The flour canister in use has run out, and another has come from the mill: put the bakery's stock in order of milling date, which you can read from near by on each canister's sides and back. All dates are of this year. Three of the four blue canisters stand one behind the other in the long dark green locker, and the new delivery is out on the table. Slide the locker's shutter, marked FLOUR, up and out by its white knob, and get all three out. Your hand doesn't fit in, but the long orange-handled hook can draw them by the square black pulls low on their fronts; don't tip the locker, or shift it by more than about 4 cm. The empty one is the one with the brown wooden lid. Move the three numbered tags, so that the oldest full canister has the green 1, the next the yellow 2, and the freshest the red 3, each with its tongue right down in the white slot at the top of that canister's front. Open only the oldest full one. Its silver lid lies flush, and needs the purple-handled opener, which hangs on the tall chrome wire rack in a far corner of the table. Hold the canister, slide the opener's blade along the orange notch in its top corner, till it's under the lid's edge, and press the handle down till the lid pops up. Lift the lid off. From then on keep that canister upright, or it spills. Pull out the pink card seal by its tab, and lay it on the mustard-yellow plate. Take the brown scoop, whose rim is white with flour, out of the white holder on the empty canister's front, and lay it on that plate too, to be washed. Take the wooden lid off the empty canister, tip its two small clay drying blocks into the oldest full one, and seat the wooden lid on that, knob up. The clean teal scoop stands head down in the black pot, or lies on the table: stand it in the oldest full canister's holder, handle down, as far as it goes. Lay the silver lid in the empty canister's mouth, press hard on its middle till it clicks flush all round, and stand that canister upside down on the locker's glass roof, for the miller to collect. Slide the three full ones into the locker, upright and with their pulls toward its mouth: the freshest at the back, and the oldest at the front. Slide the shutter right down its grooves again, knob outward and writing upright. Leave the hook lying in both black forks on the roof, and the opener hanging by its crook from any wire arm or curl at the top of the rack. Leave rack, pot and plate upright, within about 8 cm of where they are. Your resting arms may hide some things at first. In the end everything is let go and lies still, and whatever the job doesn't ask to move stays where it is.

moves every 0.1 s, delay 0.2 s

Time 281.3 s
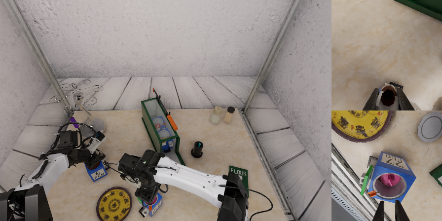C546 R492683314493600500542503591016 L429693360536578552580502440023

hold
hold
hold
hold
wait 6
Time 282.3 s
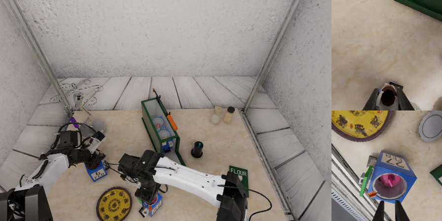C546 R492684314493600499542503591016 L429693360536578552580502440023

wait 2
R500501500500494500500 L501498500501500499490
R500503500500489500500 L501495499501501497490
R500506501501476501500 L501493499502501496490
R499509502501466501500 L502490499502501495490
R500510501501467501500 L502486497501501496490
R501509501501471501500 L502483496500500497490
R501506501501483501500 L502478496
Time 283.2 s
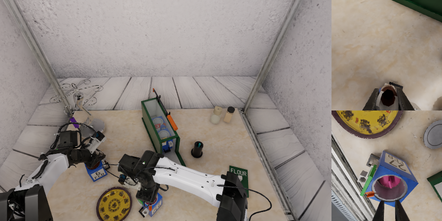C546 R491685315494600498520503598016 L429692360537577551580501440023

R502503501501493500500 L502474497
R502500501 L502469499503501498490
R502500500 L502466501504501498490
R501504501 L502464500504500498490
